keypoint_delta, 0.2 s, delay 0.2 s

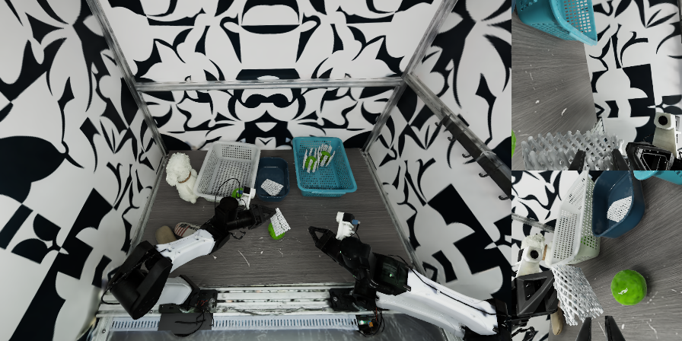R 194 704 307, -51 38 77, 59 81 -1, 12. L 57 719 381, 92 21 33, 27 -95 -14, 17. Camera 907, 0 78 63, 100 0 0

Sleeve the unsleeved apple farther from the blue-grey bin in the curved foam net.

R510455549472572418475558421 L506511498505517474503497493
